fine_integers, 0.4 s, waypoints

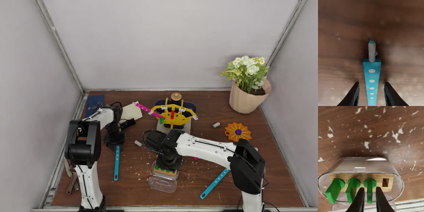R 194 17 69, 1 1 -100, -24 -97 -2, 19. L 319 277 15, -23 -2 -97, 8 -100 0, 40. Camera -126 46 885, 65 1 -76, 0 -100 -2
19428,1666,6915,-31032,3840,-117,1861,31922,27747,1528,31069,1217,-3655,3954

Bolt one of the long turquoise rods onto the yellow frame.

19565,1674,6352,-31152,3832,-165,1906,31974,27745,1498,31074,1207,-3644,3968
